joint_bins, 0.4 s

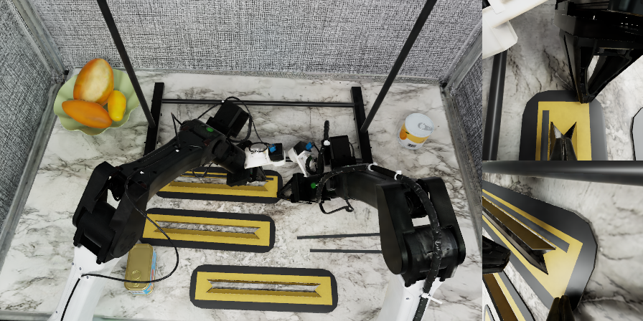R joints 9 114 60 -15 -43 8, 369 -131 15, 15 71 -69, 23 -70 -67, 0. L joints -34 137 111 -40 33 50, 399 -77 49, -3 -63 -77, -100 4 1, 0. Camera -42 -30 893, 50 0 -87, 1 -100 0

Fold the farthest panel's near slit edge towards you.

128 128 128 128 128 128 0 128 128 122 134 128 126 0
